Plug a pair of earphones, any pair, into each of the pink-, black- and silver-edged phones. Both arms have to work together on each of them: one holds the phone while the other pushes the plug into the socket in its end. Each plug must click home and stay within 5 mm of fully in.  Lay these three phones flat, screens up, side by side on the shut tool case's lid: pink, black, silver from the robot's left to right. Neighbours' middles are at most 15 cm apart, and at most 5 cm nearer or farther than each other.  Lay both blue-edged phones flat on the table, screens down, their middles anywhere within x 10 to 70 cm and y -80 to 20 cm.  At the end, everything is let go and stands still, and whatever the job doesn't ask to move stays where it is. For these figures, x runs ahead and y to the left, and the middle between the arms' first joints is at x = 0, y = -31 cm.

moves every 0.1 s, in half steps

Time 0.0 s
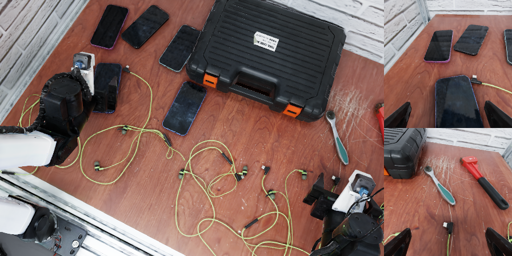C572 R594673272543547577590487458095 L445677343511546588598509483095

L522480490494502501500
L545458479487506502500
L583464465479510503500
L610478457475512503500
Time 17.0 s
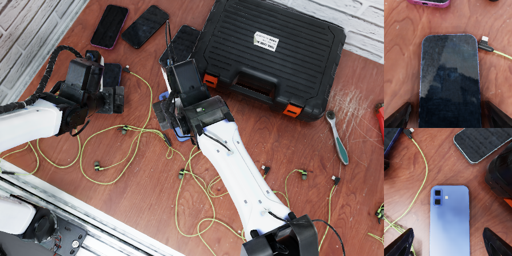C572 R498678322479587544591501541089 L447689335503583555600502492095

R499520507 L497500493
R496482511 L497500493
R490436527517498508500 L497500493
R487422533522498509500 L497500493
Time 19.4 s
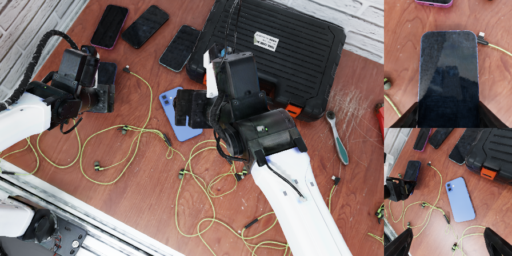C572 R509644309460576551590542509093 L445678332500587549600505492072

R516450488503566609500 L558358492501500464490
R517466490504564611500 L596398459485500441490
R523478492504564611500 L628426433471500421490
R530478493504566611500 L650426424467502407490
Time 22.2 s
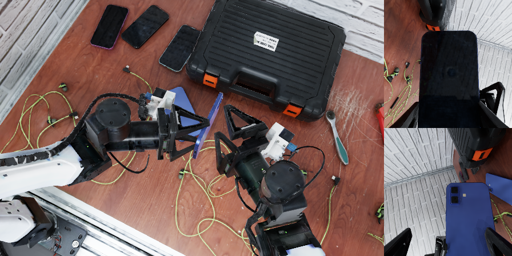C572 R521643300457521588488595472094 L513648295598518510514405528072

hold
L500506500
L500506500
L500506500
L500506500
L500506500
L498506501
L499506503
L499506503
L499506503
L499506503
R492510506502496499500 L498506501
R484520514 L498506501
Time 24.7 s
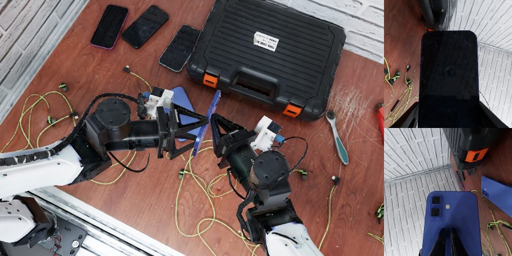C572 R518651306454519587490596473005 L512649297597519513515405528072

R485496496501492502491 L504494489501506497490
R484504494498492501500 L504494489501506497490
R484504494498492501500 L504494489501506497490
R486504493498494501500 L504494489501506497490
R486504493498494501500 L504494489501506497490
R486504493498494501500 L504494489501506497490
R486504493498494501500 L505494491
R486504493498494501500 L505494491
R487504495498494501500 L504494489501506497490
R487504495498494501500 L504494489501506497490
R486504493498494501500 L505494491
R486504493498494501500 L505494491
R495502480498494501500 L504494489501506497490
R502498466498494501500 L504494489501506497490
R509496454498494501540 L505494491501506497490
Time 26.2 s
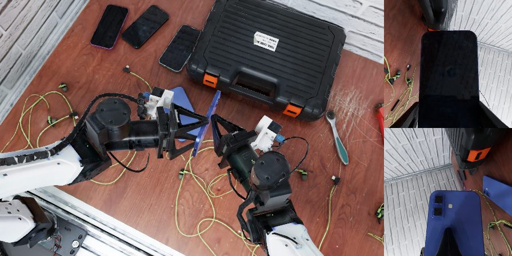C572 R518652304453519586490596473007 L512649296598519511515405528072

R516494444498494501540 L503494492
R516484459501496502540 L503496496
R518476478503502501540 L500502504
R518480491504504500540 L498504510499494503490
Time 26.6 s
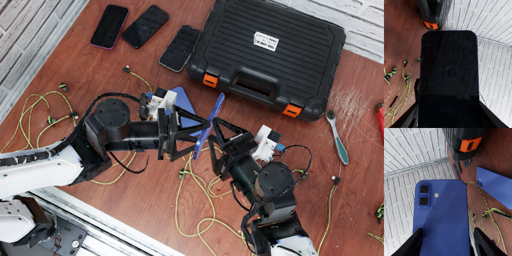C572 R517652299449521583490595471074 L513648294598517508514405527072

R520484495504506500529 L497508508499494503490
R522482496504508500513 L499508507497494504490
R522482496504508500505 L499508507497496504490
R524486500504510498500 L496508511497494504490
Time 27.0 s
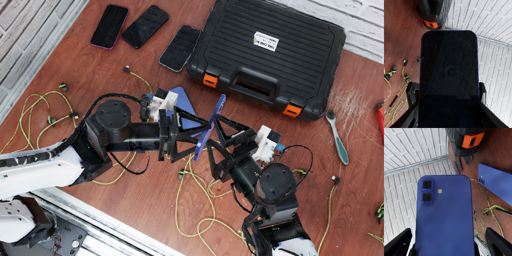C572 R516650298447519583490595472094 L513648294598517507514405527072

R521494503502510499500 L495506513499494503490
R517504503499508498500 L496504511499494503490
R515508504497508499500 L497504508
R512504503499506498500 L497502508
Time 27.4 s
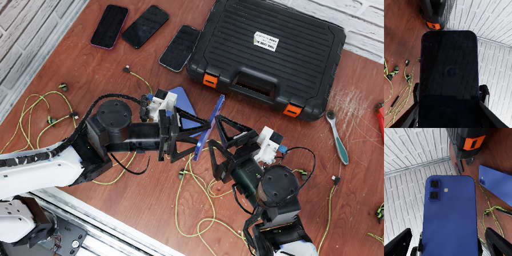C572 R518650297449519584490596472094 L513649294598518508515405528072

R508500503 L499500507
R504500503 L500498504
hold
hold
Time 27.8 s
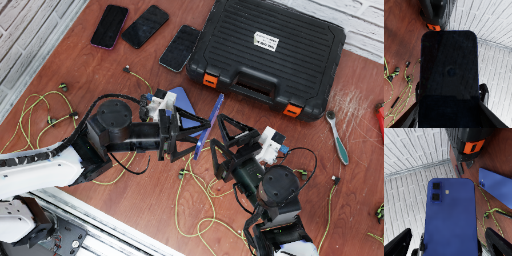C572 R519650298450519585490596473094 L513649294598519509515405528072

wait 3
R493504514
R489510527499498503500
R484514541
R478520548
R483520535
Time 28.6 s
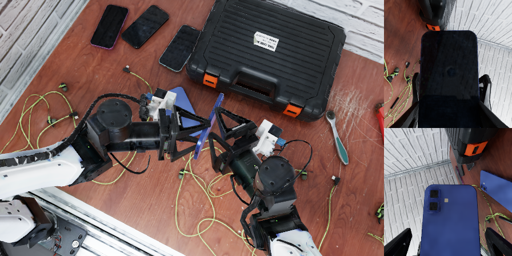C572 R517651302450520585490596472094 L513649295598518510515405528072

R487510519
R493504512500498504460
R492504511500498504460
R492504511500498504460
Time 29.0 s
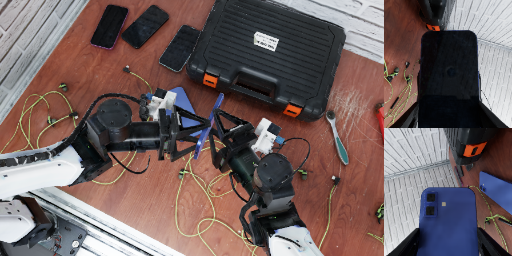C572 R517652303450520584490596472072 L513649295598518510515405527072

R489502510500498504460
R491502509500498504460
R496500506499500503460 L502498495
R498498505 L502496495
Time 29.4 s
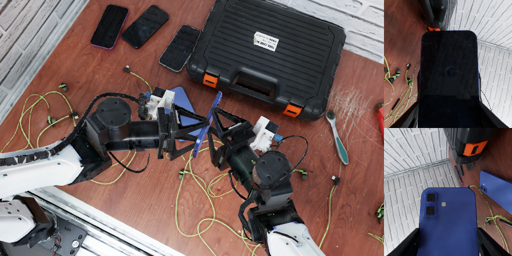C572 R517653304449519584490595472072 L512649296598519511516405528072

R499498503 L502496495
L502496495
L502496495
L502496495
L502496495
L502496495
L502496495
L502496495
L502496495
L500496496
L500496496
L500496496
L500496496
L500496496501502497524
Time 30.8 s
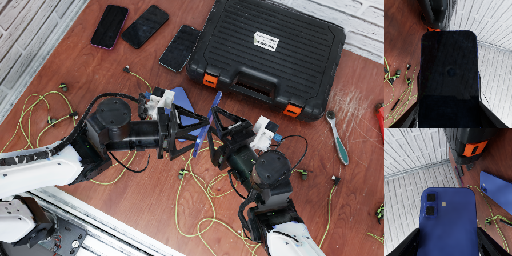C572 R517653305450520584490595472072 L512649296597519511515405528073

L500496496501502497524
L500498496501502497521
R498500496503496496490 L493516508496496506500
R497500495505494496490 L490528516494494512500
